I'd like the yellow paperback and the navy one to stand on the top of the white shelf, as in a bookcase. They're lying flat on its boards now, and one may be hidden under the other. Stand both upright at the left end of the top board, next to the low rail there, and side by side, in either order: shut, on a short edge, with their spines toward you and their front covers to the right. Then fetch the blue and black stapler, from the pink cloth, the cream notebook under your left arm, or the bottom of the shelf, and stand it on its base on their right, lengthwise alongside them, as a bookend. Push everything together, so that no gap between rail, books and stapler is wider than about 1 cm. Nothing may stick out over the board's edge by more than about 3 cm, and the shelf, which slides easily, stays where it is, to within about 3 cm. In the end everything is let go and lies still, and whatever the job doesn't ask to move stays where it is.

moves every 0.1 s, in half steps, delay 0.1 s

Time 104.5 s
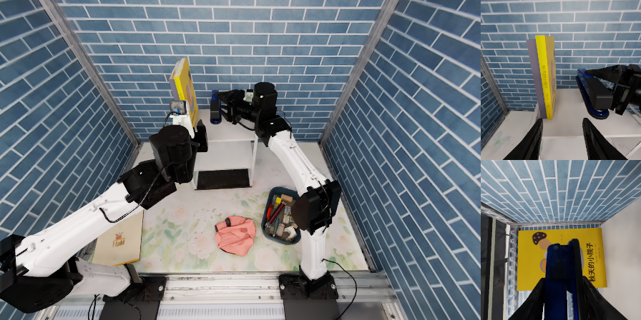C550 R478587393413500549499600499043 L464586358495506600600499505051

L551502497494492501500
L548506495494496502500
L535502496
L524496494497496499500
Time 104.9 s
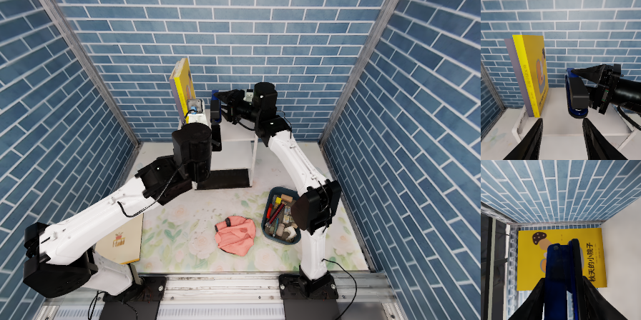C550 R478587393413500549499600499043 L474586359494508600600499506051

L519494494
L517498495
L515500494
L514502496498498501500
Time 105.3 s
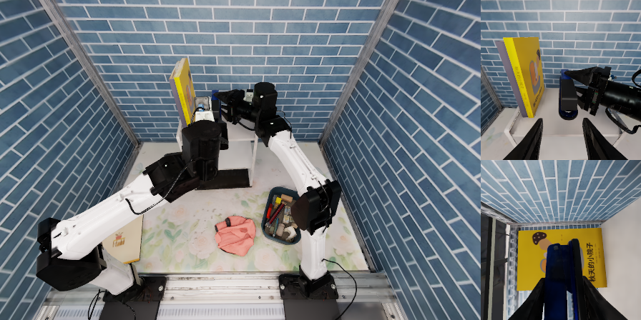C550 R478587393413500549499600499043 L478584359494508599600498506051

L513502494
L513498494
L511498495
L507500495
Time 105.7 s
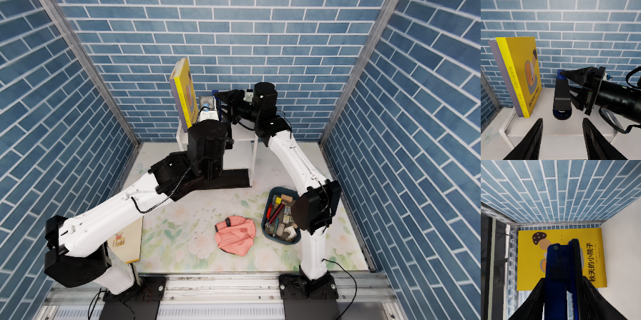C550 R478587393413500549499600499043 L481584359494508599600497506051

L500504496
L498504494
L498502494
L498502494
L498502494
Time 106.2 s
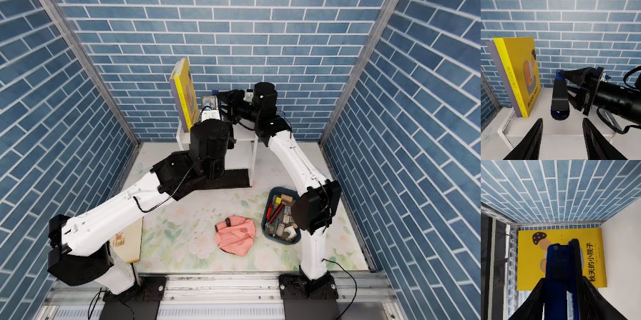C550 R478587393413500549499600499043 L481584359494509599600497506051

L498502494
L498500496
hold
hold
